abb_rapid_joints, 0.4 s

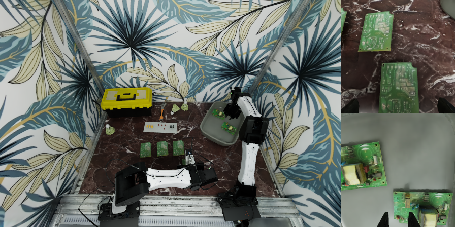R joints -12 139 128 -70 2 30, 500 -416 72, 15 -7 -99, -67 -74 -5, 23. L joints -81 110 76 -42 -40 -78, 169 -69 95, 65 -8 -76, -1 -99 10, 90. Camera -93 67 887, 63 -6 -78, -9 -100 1
T_ROB_R: MoveAbsJ [-12.4,138.7,127.9,-69.6,2.3,30.3], vmax, fine, tool0;
T_ROB_R: g_MoveTo 23.3;
T_ROB_L: MoveAbsJ [-81.4,109.6,75.9,-42.2,-40.3,-77.9], vmax, fine, tool0;
T_ROB_L: g_MoveTo 90.0;

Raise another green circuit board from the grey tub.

T_ROB_R: MoveAbsJ [-12.5,139.2,127.2,-70.4,2.6,30.7], vmax, fine, tool0;
T_ROB_R: g_MoveTo 23.7;
T_ROB_L: g_MoveTo 90.6;
